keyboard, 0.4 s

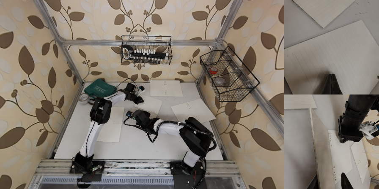R -10 782 464, -15 59 79, 38 -71 60, 34. L -3 866 642, 68 71 19, 55 -33 -77, 0. Camera 884, -1 77 64, 100 1 0

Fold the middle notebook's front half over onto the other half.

R> a1 r1 q1 x2
